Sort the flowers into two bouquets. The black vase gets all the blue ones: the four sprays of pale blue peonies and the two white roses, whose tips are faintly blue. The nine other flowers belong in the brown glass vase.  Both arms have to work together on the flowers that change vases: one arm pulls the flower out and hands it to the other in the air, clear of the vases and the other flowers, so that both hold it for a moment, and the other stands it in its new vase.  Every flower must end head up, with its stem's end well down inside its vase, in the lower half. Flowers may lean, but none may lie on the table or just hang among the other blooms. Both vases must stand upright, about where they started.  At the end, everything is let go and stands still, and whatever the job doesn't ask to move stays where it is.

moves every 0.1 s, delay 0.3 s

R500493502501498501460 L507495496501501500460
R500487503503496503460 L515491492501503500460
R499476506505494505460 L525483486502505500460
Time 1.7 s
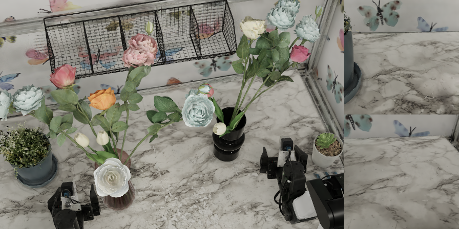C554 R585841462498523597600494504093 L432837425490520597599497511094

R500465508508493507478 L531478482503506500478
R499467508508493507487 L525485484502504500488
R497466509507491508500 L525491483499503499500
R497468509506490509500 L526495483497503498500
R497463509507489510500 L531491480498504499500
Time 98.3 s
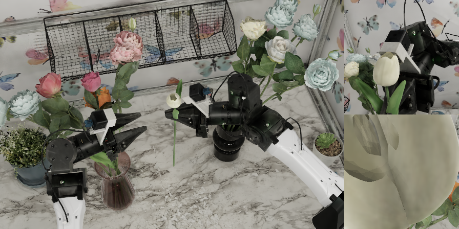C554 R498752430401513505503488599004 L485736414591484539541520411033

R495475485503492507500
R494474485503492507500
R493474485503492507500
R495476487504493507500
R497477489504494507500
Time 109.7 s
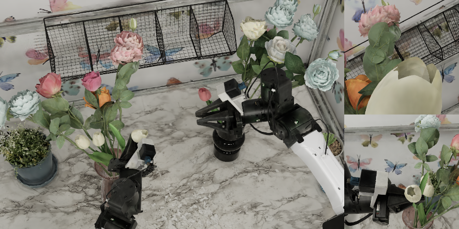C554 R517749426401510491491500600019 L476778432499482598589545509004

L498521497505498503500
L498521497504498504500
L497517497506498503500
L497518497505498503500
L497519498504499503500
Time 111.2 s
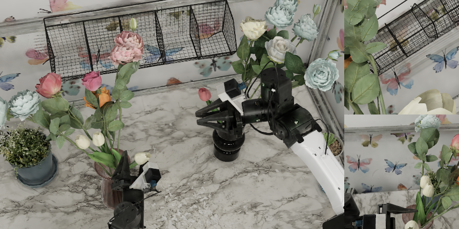C554 R517749426401510491491500600019 L476798431498476597583553515058

R501505504500503500513 L501502495
R503510507501506500513 L502504490
R505518513503511499507 L502505482
R507524518503515499500 L501502475
R509529525505520499500 L499496467503500498500
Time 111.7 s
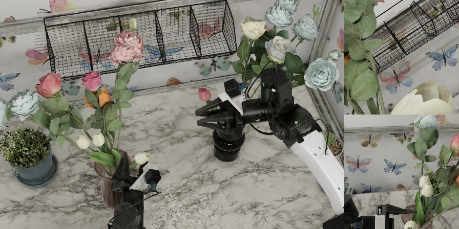C554 R517749426401510491491499600025 L476799431498476597583554515058

R511532530507524499500 L497493464503500497500
R512533534508526499500 L497486464502503495500
R512531536508527498500 L499482467500505495500
R513530537509527498500 L501477472496510494495
R513530536509528498500 L505478476491515495495
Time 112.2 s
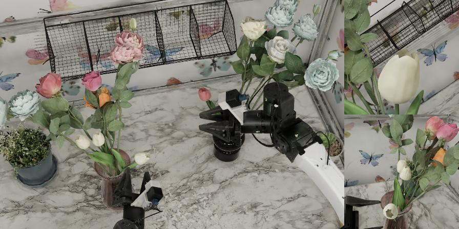C554 R520760431402513512511495599032 L478802419502477597583554511058

R513530534509527497500 L509480481487519496495
R513528532509526497500 L516477484485523497495
R510517525509520498500 L516492491485519499495
R511518524508520497500 L516495491484520500495
R512519525509521497500 L516494487483522500495
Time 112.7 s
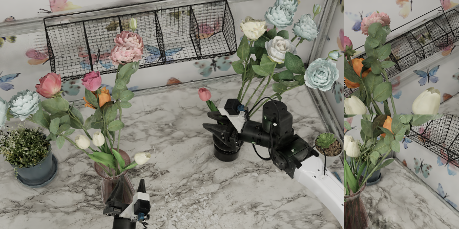C554 R525775442411516543541487590032 L476785406513472595590543501052

R510518519507517497500 L512488486487518498495
R511522521506519496500 L512476480489520495495
R511522524507520496500 L513475478488522495495
R509521520506517496500 L510481483489518497495
R510527523504519495500 L512477479489520496495
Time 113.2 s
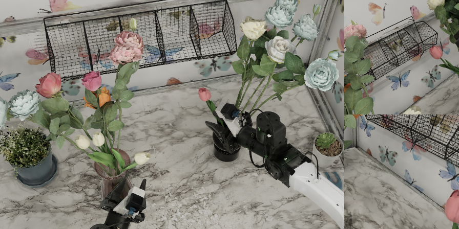C554 R528783450425517563560479577032 L480777401533482593589540476043

R511531525504521494500 L515478477487522496495
R509527521503517495500 L512481481488518497500
R510528520503517495500 L512476477488520496500
R511525520503517496500 L513476475487522497500
R508520515503514496500 L510480479488519497500
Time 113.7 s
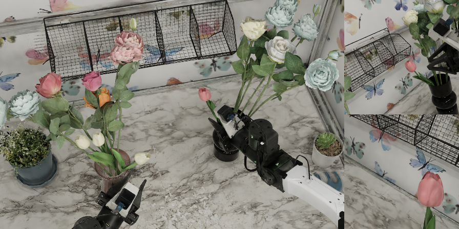C554 R531791457441517579574472561032 L482765395550488586583533456035

R507520513502512496500 L513477475488520497500
R507517510502510497500 L514480473487521498500
R506516509502508497500 L512479475488519498500
R503516506501506497500 L510481476490517498500
R501513503500503498500 L510487478490515498500
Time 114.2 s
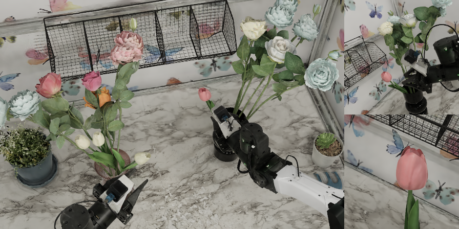C554 R534797462455518587581468549032 L484755390564494577575527440034

R500511501 L508489480491513498500
R500511500 L506489483492511498500
R500511500 L504492485493508499500
R500512500 L504493486494507499500
R499511500 L504493487494507499500
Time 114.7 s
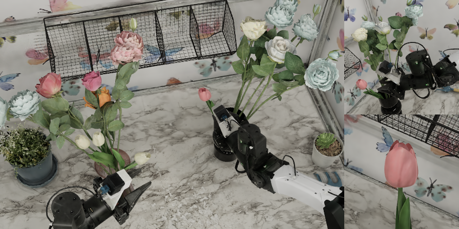C554 R535798464461516590584466543032 L487746384577500564563520424034

R499507500 L503493488495506499500
R499502500 L502492489495505499500
L502493489495505499500
L501495491496503499500
L501498492497502499500
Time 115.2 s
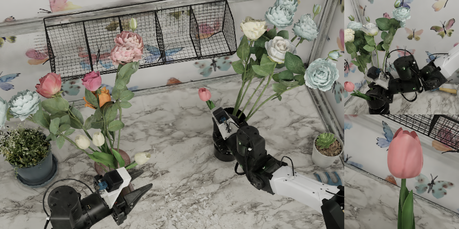C554 R535801464461518591584465542032 L488743382582502558557516419034

L501499493497502499500
L501499494
L500499494
L500498495
L500498496
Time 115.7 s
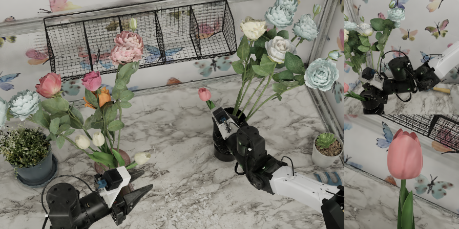C554 R535801464461517591584465542032 L488742380583503555554514417034

L500499498
hold
hold
hold
R497501506
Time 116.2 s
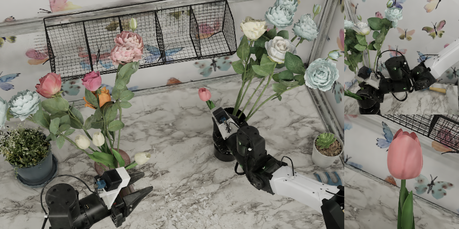C554 R535801464461517591584465542032 L488742379584504554553512416034

R494502512
R489503523
R486498530
R489492525
R493490523502500503500
R494489520502500503500
R493490521502500503500
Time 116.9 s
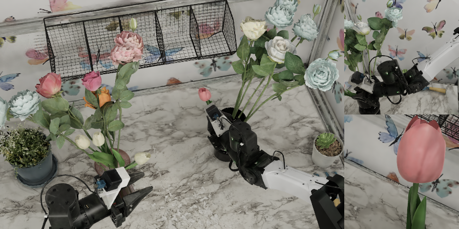C554 R532806470462521590583464543032 L488742379584504554553512416034

R494493519
R496495515
R497494513
R497492513
R497492514
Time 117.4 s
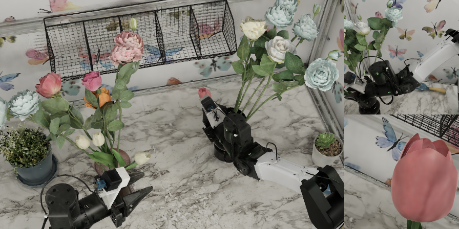C554 R529806476462520590583465543032 L488742379584504554553512416034

R497492514
R498493513
R499492510
R500492508
R501491506
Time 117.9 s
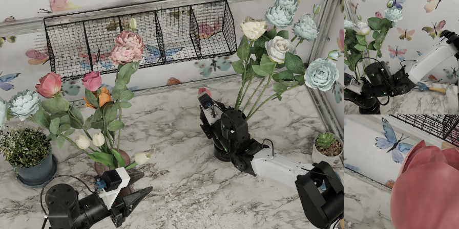C554 R527806480462521590583465543032 L488742379584504554553512416034

R501491506
R501491506502499502477
R501491506502499502477
R501492505501500501487
R499496503
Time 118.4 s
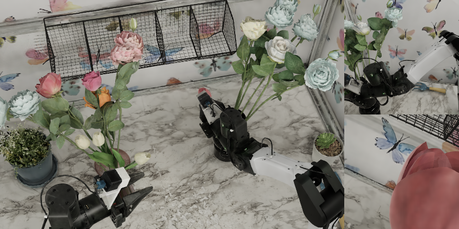C554 R527806480462520590583465543027 L488742379584504554553512416034

hold
R500503500
R500504499
R500503499
R500503499
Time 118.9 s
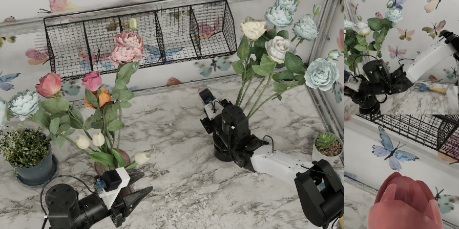C554 R527804482461518591584466542007 L488741379584503554553512416034

R501503499
R501503499
R500502499
hold
hold
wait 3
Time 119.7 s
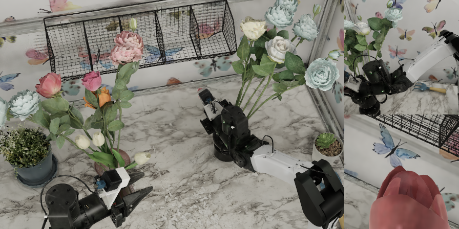C554 R527804482462519590584466543007 L488742379584504554553512416034

R500500500501499501495
R500500500501500501495
hold
hold
hold
R500500500500500501509
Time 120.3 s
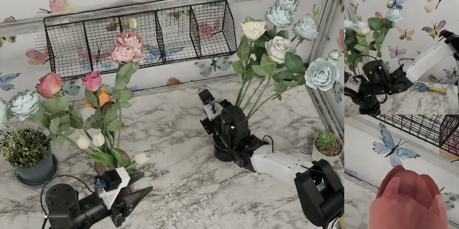C554 R527804482462519590583465543003 L488742379584504554553512416034

R500495499501500501500
R500490499502500502500
R500479498503500504500
R501469498505501505500
R503453496507501508500
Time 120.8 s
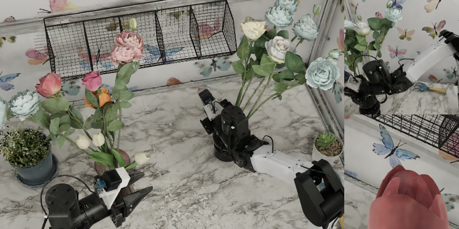C554 R527804482461518590584465543004 L488742379584504554553512416034

R504437494510501510500
R508421490512501513500
R510415487513501514500
R512416487512501513500
R513421488510501512500
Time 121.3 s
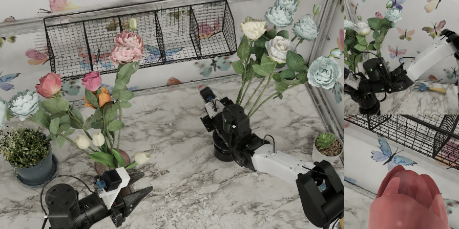C554 R527798482461514591585467541004 L488742379584504554553512416034

R512427492508501510500
R511430495506501508500
R509436498504501506500
R508442500501501504500
R506454499499500502500
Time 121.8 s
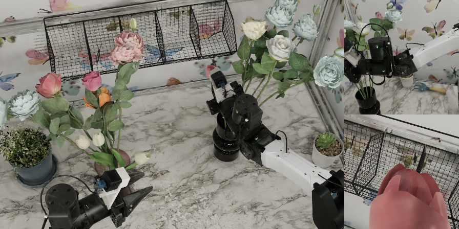C554 R529771480461495592589473537004 L488742379584504554553512416034

R503465499
R496480492495496499500
R491488484495492498500
R486493472495487499500
R484490460496484500500
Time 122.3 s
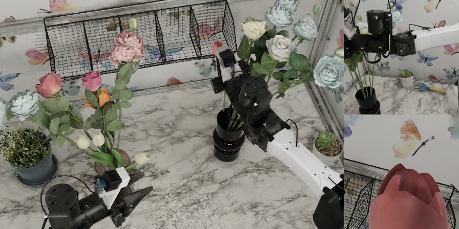C554 R531748479462486591591477535004 L488742379584504554553512416034

R486483455498484502500
R489479450499484503500
R490483450499483503500
R487490450498482502500
R485493450497482502500
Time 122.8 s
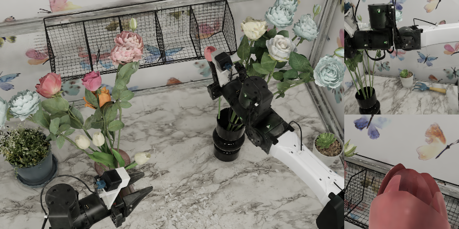C554 R525745470449490585585477548004 L488742379584504554553512416034

R485492449497482502500
R486492449498482502500
R488491449498482502500
R488491449497482502500
R488490449497482502500
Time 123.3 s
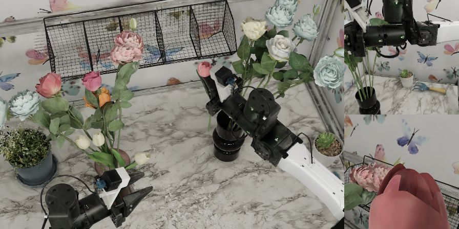C554 R519741454434488574574480564004 L488742379584504554553512416034

R488492449497482501500
R489492449497482501500
R489493450497482501500
R490493450496482501500
R490493450496482501500
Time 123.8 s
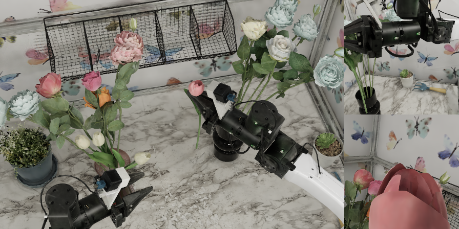C554 R511737435418485555557482580004 L488742379584504554553512416034

R491492450496483501500
R492490450497483501500
R493487450497483502500
R495484452498484502500
R501483465498488503500
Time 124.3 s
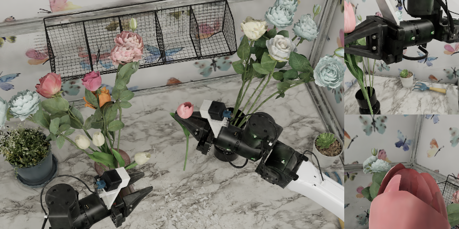C554 R504736417408485535537485592004 L488742379584504554553512416034

R502483469498490503500
R502486473498491502500
R501485471498490502500
R501486475498491502500
R501489481498493501500
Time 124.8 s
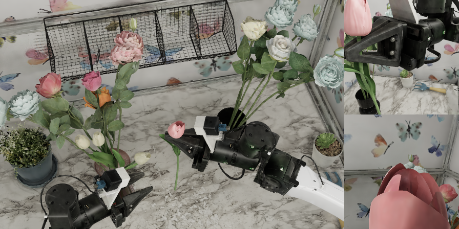C554 R499734403403485519521488597004 L488742379584504554553512416034

R500493484498495500500
R500494486498495499500
R500495487498496499500
R500495488498496499500
R500496488498496499500
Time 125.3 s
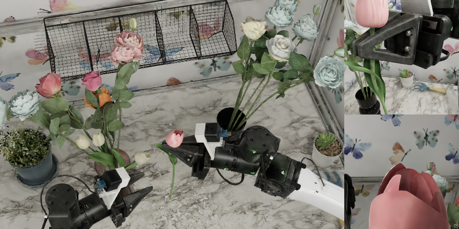C554 R497731395402482510512488599004 L488742379584504554553512416034

R500495488498496499500
R501496492498497499500
R502496494
R503496496
R503496496
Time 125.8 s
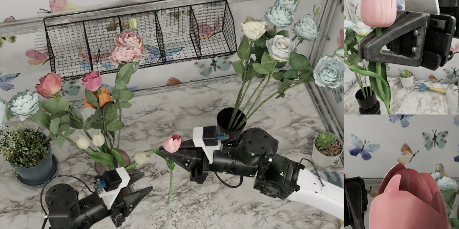C554 R496730392402483506508489599004 L488742379584504554553512416034

R503497496
R503497497
R502499498
hold
hold
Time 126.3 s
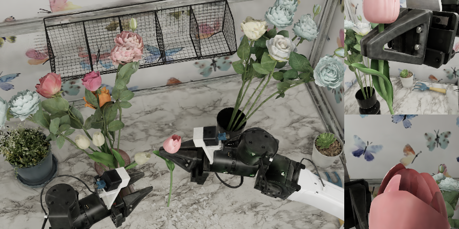C554 R496730391402483505506490599004 L488742379584504554553512416034

hold
hold
R501498500
R501498500
R501498500
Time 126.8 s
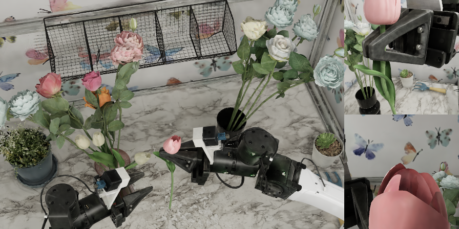C554 R496730390401484504506491599004 L488742379584504554553512416034

R501498500
R501498500
R501498500
R501498500
R501498500
R501498500
R501498500
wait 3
R501499500501500501490 L504500504
L508500509500499501500
L515500516
L518501525499498501500
L521500532499496501500
L522499534499494501500
R500502500 L521496529501494500500
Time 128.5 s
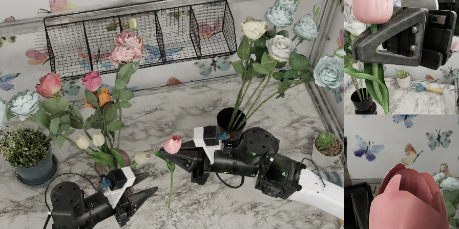C554 R497729390402483504506491599003 L492742380586505551551512415034

R499503500 L517491524503494499500
R498504501 L512489518504495498500
R498504501 L510486511505496498500
R498504501 L506487506505497498500
R499503500 L503490502504498498500
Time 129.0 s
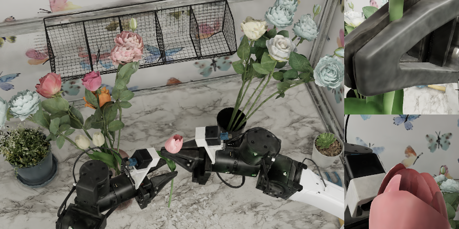C554 R497729390402482504506490599003 L502747392585511552552508415034

R499502500 L500491501503498498500
L501492500503499498500
L501493499502500498500
L502493499
L502494498502500498467
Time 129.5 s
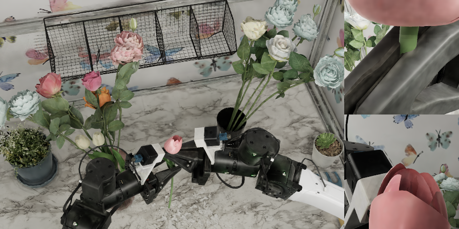C554 R497729390402483504506490599003 L503746394583509555554510417034

L502494498502500498467
L501495498501500499487
L501496499
L501496499
L501496499
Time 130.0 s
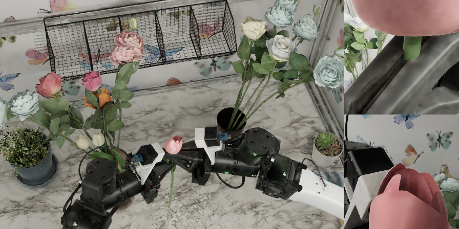C554 R497729390402483504505490599003 L503745394583508556555510417005

R499501501 L500497499
R499502501 L500497499
R499502501499500500519 L500497499
R499502501499500500519 L500497499
R499502501499500499514 L500497499
hold
L500502501
L500503501
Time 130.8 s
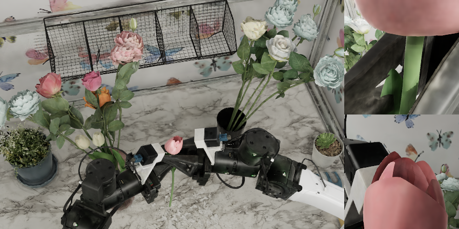C554 R497730390402483503505490599020 L504744394583507556555511417005

R507500500 L500503501
R515502499 L500503501
R529505498 L493501506499498501497
R541507498499500498500 L487499512500496502497
R547509497498500496500 L479497518500493503497
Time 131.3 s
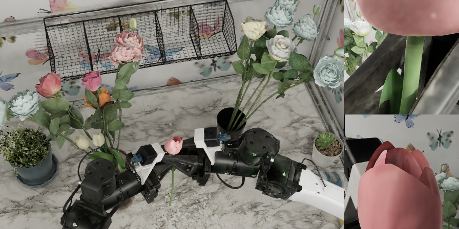C554 R497730390401483504505490599020 L504743394583507556555511417005

R547512496497500494500 L476497521499492504497
R537518497496499492500 L479499517499494504497
R529525498495499490500 L476501519498493504497
R524529499494499488500 L473504522498492504497
R521529499494499487500 L473504522498492504497
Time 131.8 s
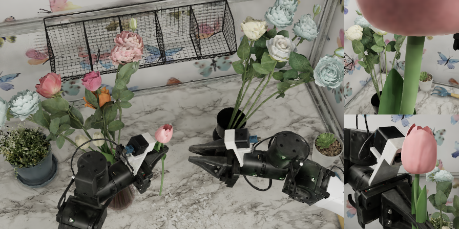C554 R514731390402484506508491599020 L497741400577507564563513423005

R519525498494499488500 L473508524499491504497
R517522497495498490500 L472510525500491503497
R514518496495498491500 L474511523501491502497
R510513496497498494500 L474514526503490501497
R505509496498498496500 L474519529504489500497
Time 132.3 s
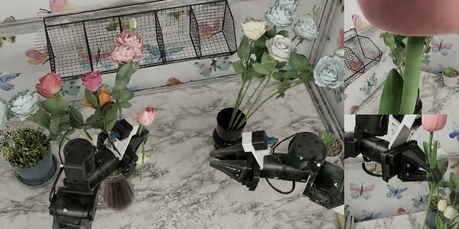C554 R524737390401495508509495600020 L485740410567510574572515433005

R503505497499499498500 L473519529505488500497
R503503498 L475513525506488500497
R503502498 L478505520508489500497
R503502498 L480502516508491500497
R502502498 L482503513506492500497
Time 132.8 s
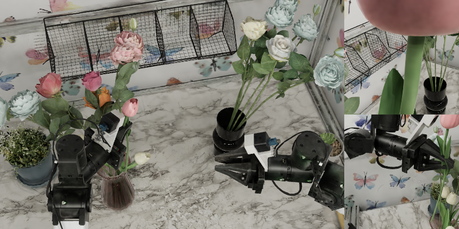C554 R526740390400500508508498600020 L476748421556510582581517443004

R501501499 L485502510505493500497
L488503508504494499497
L489504508503495499497
L488505508502495499497
L488505507502495499497
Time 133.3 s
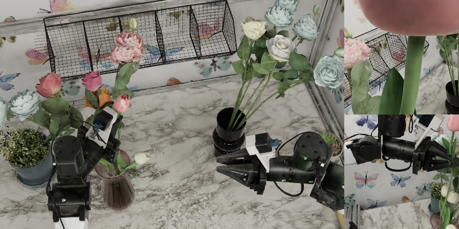C554 R527740389400501508507498600020 L470750426548504587585521452004

L489506508501495499497
L490508507500495499497
L491506506500496499497
L493507505499497499497
L494507504499497499497
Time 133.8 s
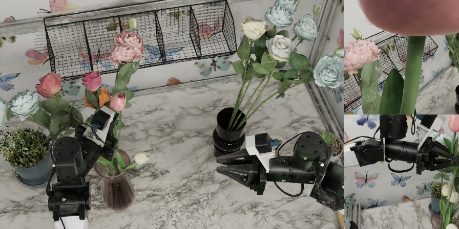C554 R527741389400501507507498600020 L468750429545501589587522456004

L494507504498498499497
L494508504
L495507503
L496507503
L498506502
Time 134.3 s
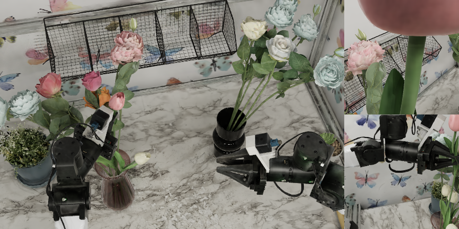C554 R527741389400501507507498600020 L467750429543500590588523458004

L499503501
hold
hold
hold
L499505499501500500509
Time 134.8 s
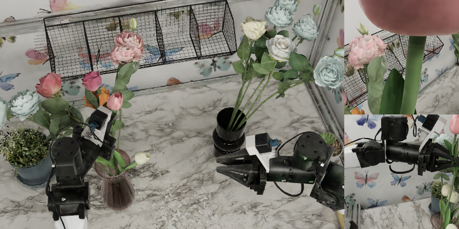C554 R527741389400501507507498600020 L466752430542502591588521458004

L498511499502500500500
L497520497503500500500
L497521494505501500500
L499521490507501500500
L501521488509502501500
L505522487510503502500
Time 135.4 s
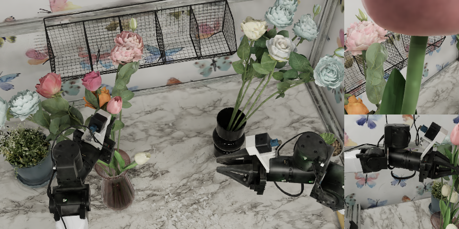C554 R527741389400501507507498600020 L465760431541504591589520459005

L506522488511503503500
L507522488512503505500
L508521487513502506500
L509521487514502507500
L508521487515502508500
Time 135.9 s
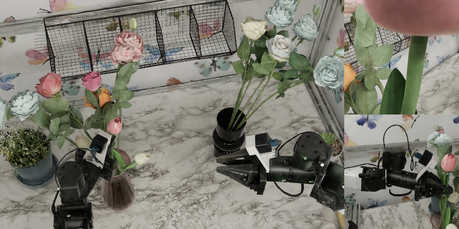C554 R527741389400501507507498600020 L464777429541502591589520460005

L507521489515502508500
L506521491515502508500
L506517493515502508500
L505516496514502508500
L505510496513502507500
